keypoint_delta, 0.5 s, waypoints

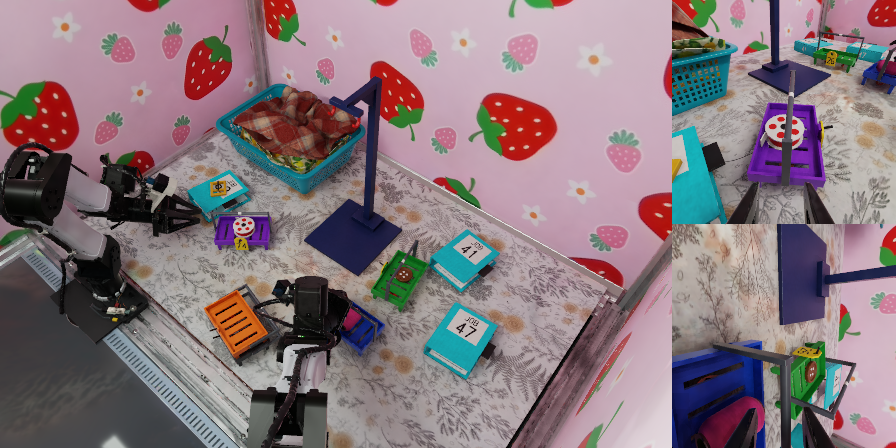R -3 929 590, 30 57 77, 39 -80 45, 31. L -344 938 836, 98 21 6, 6 -1 -100, 30. Camera 1025, -1 76 65, 100 1 0

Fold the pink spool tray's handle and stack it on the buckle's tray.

R499500503495498503497490506 L500500500500500505500500496
